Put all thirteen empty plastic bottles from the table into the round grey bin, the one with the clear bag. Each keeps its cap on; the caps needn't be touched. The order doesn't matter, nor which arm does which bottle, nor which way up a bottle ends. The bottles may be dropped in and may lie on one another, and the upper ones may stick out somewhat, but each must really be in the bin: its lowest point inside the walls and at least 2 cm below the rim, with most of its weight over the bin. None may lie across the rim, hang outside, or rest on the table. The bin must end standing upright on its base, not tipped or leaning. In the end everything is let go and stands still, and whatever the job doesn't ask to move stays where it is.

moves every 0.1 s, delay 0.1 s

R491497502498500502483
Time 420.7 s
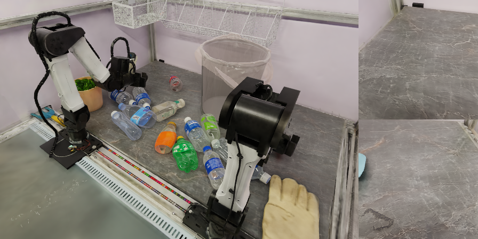C539 R589627384571534562569488428092 L448623487519533592597509476093

R481494504496499503483
R469489505493499505491
R464485505492500505500
R471488502492502505500
R471494499489503506500
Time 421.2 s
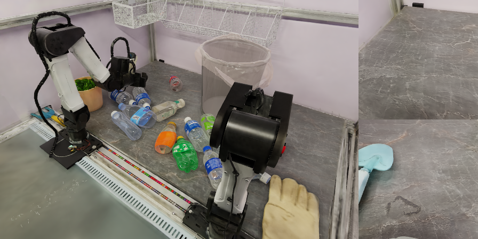C539 R578624387565540564574486434076 L448623487519533592597509476093

R469498496487503506500
R466497497487502506500
R465494496487502505500
R465495495486502505500
R462495495485502504500
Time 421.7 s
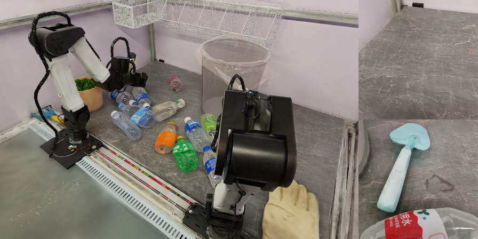C539 R562622389559554561578482440076 L448623487519533592597509476093

R477496492488503503500
R477497491488503502500
R474500491486502503500
R463498496484499503500
R472497496488500503500
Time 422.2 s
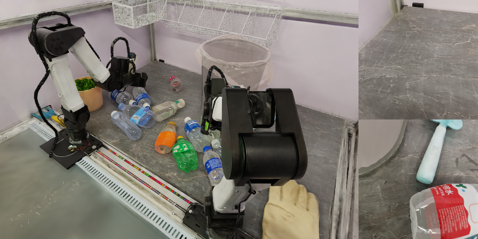C539 R547621391552565555583479448076 L448623487519533592597509476093

R474498494487501503500
R472500493485501503500
R464499497484498504500
R474498496488499503500
R475499494486499505500
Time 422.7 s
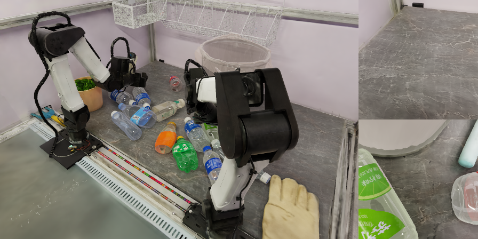C539 R532620394544575548587477457076 L448623487519533592597509476093

R471500496484498506500
R465499501483497507500
R461499502482496509500
R462500500480496511500
R468500498482497510500
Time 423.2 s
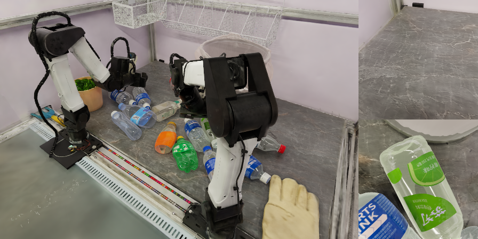C539 R519619398534586539591479465076 L448623487519533592597509476093

R466500498481497511500
R464501498479497512500
R469500498481497510500
R470501496481497510500
R474500491481497509500
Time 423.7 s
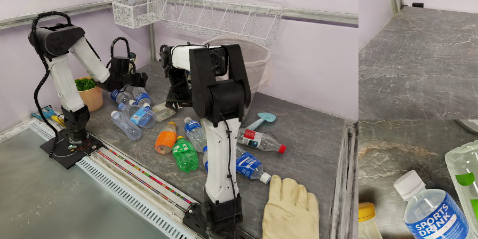C539 R505618406518595526596489473076 L448623487519533592597509476093

R475499493482498509500
R478500491484498507500
R482501488485498506500
R486501487486498505500
R489500488488498504500
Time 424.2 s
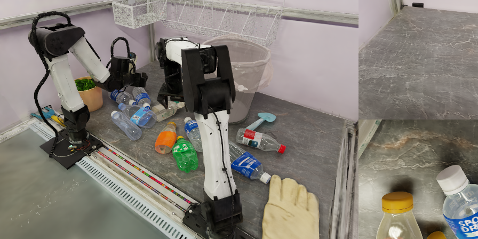C539 R496618409506599515597497477076 L448623487519533592597509476093

R491500489489499503500
R492499489489499502500
R492499490489499502500
R493500489490498502500
R495501487490498501500
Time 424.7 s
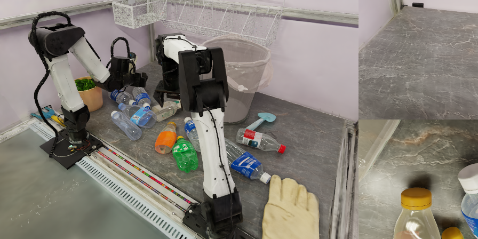C539 R492618411500600509597502477076 L448623487519533592597509476093

R498501486491499500500
R499500487492499499500
R501500487493499498500
R501500487494499498500
R501500488494499498500
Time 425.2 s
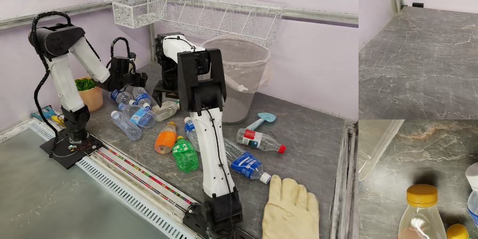C539 R491618411498600506597503478076 L448623487519533592597509476093

R501500488494499498500
R501500489495499498500
R501501492496499499500
R501501494497499499500
R501501497
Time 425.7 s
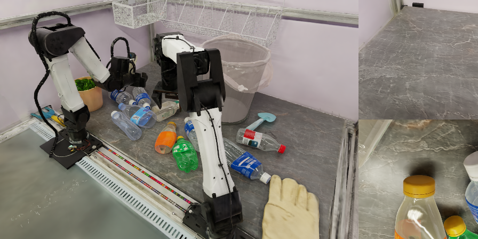C539 R491618408500600502598501478076 L448623487519533592597509476093

hold
hold
hold
hold
R499513500501501500500 L504500500497500499495
R498526499 L508499501495500499495
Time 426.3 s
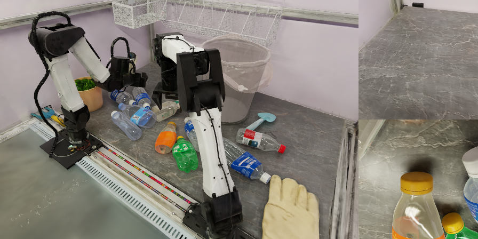C539 R491618408500600501598500479076 L448623487519533592597509476092

R498538497501502501500 L514497502491499497500
R497538499503502501500 L522490504489499496500
R496536505505503502500 L525487505487497494500
R495534509507503503500 L523489504485496495500
R496526509507502503500 L515495501487496497500
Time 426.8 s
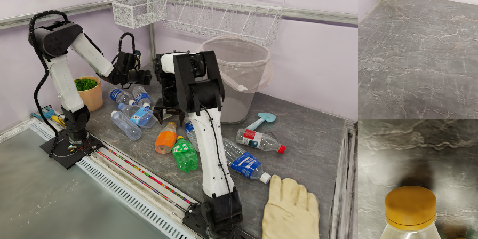C539 R491635405502600496598498479076 L456623488521544587597502475089

R497527507506502502500 L514498499485495498500
R497527507505502502500 L516500499482495498500
R498524505503502501500 L522497501480494498500
R499521503502502501500 L524499500479494498500
R499515501 L523505496477494499500
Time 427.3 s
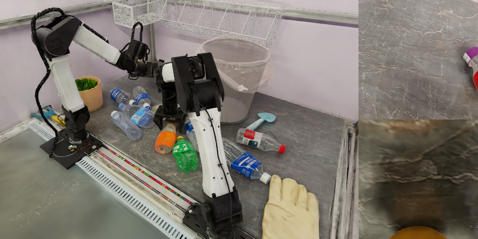C539 R490644407500600501598500479076 L464619490520557579598493480089

R500510499 L522508493476494499500
R500509499 L521507493475494500500
R500509499 L521505493476493500500
R500509499500502500460 L521504492476493501500
R500509499500502500460 L521505491476493502500
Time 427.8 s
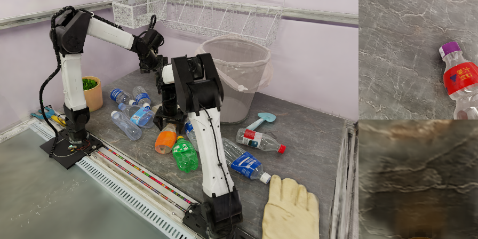C539 R490645407500600501598501479067 L476618491518575564598485490089

R501509498500502500460 L519506490476493503500
R500509497500502500460 L518506489476493504500
R500496497500502500460 L515506488477493505500
R501484497500502500460 L512505488478494506500
R500469497500502500460 L507506487480495507500
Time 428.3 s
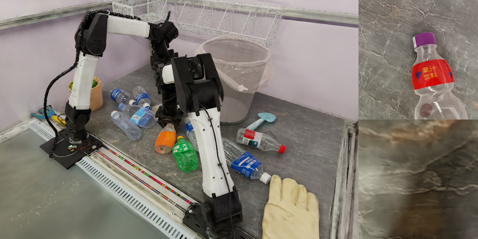C539 R490645407500600502598501478040 L487617493515587547598483502089

R500455497 L503506486482496507500
R500448499 L500507485485496507500
R501446498505501499490 L499506485487497507500
R503448494506501498490 L499505487489498506500
R503449494507501498490 L499504489490499505500
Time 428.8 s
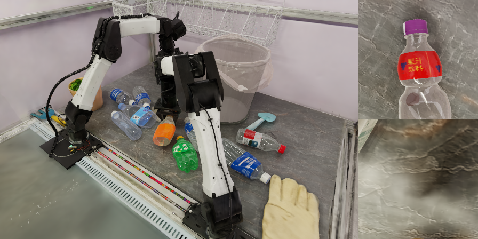C539 R489635408500600501598500478040 L492617493510594534599486509089

R504452498508501498490 L497504490491499505500
R505461500508501498490 L496504490492499505500
R506466500507502498490 L495504490493499505500
R505469499507502498490 L495504490494499505500
R504469500507502498490 L496504490495500504500
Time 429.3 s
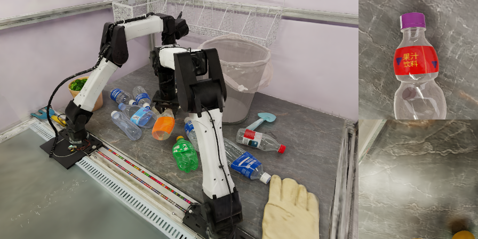C539 R489626407502600505598499478040 L494617493508595529599488512089

R504468501508502498490 L496504491495500504500
R504467502508502499490 L497503491495500504500
R505467502509502499490 L498503492495500503500
R505467501509501499490 L497504492495500503500
R504470501508501499490 L496504491495500504500
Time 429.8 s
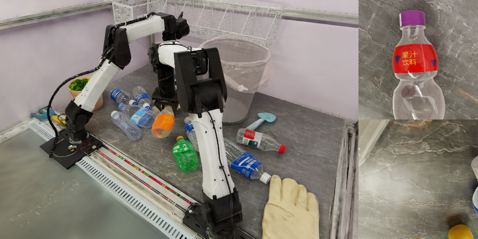C539 R489622407504600508598498478040 L494617493507596527599489512089

R504474501507501499490 L496504492496500504500
R504477501506502500490 L496504492496500503500
R504479501506502500490 L495504491496500504500
R504479501506502500490 L496503493497500503500
R504479501506501500490 L497502496
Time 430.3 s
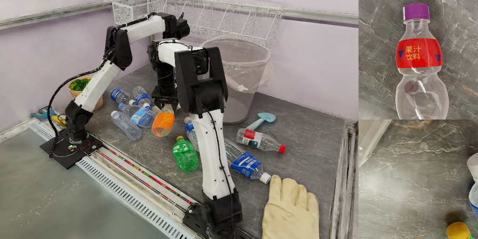C539 R489620407504599510598498478040 L494618491506597524599491513089

R503481501505501500490 L498501498
R502487501503501500490
R501495501
hold
R500503500
